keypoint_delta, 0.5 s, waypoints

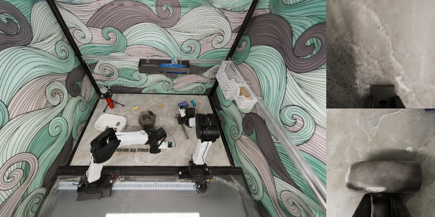R 171 858 591, -27 72 63, 96 13 27, 20. L -12 867 315, 24 97 0, -1 0 -100, 22. Camera 882, 2 77 63, 100 -3 0

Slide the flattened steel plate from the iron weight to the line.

R500502498520507502482502491 L500498500500500509500500492
